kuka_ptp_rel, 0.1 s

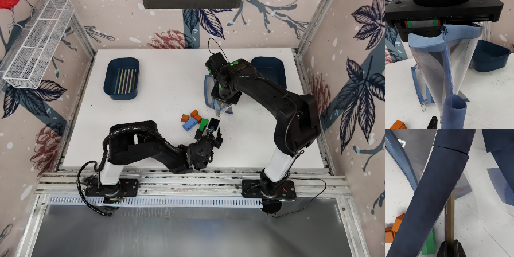R joints 33 97 83 -62 13 53, 327 -143 156, 31 -6 -95, -38 -92 -7, 6. L joints -78 117 47 66 -57 3, 233 -101 137, 94 -35 -6, -35 -93 -11, 14. Camera -198 -36 882, 47 3 -88, 1 -100 -2

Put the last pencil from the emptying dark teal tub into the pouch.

R: PTP_REL {A1 -0.07, A2 -0.10, A3 -0.01, A4 -0.05, A5 -0.01, A6 -0.05}
R: GRIP(0.0)
L: GRIP(0.0)
